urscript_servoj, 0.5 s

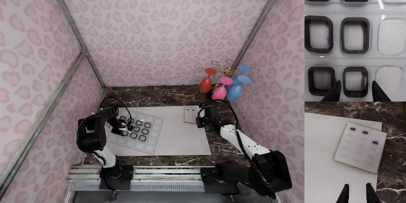R joints 14 72 42 -23 1 2, 316 -228 109, 57 12 -81, 21 -98 0, 27. L joints 9 99 56 -54 14 114, 255 302 27, -9 -27 -96, -97 25 2, 48. Camera -117 36 887, 60 6 -79, 4 -100 -5
servoj([0.2447, 1.2486, 0.7270, -0.4084, 0.0201, 0.0362]) # right
rq_move(182) # right
servoj([0.1634, 1.7201, 0.9717, -0.9387, 0.2529, 1.9951]) # left
rq_move(125) # left

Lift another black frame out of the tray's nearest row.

servoj([0.2147, 1.4057, 0.6108, 0.0609, 0.1226, 0.0925]) # right
rq_move(175) # right
servoj([0.0461, 1.5967, 0.9869, -1.0147, 0.2969, 1.8814]) # left
